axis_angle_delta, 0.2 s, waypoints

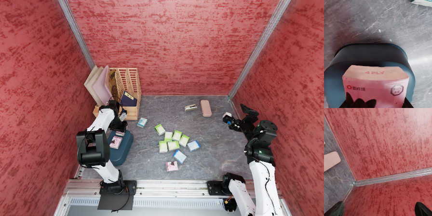R 300 -332 340, 99 6 -11, 13 -29 95, 82. L 318 332 103, 7 -3 -100, -21 -98 1, 44. Camera -120 59 879, 63 0 -77, 1 -100 0

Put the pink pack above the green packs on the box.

right position: 0.0 0.0 0.0; rotation: 0.89 0.45 -0.05 0.1
left position: 0.2 0.5 -0.2; rotation: -0.03 -0.98 -0.18 3.1; gripper: 3.9
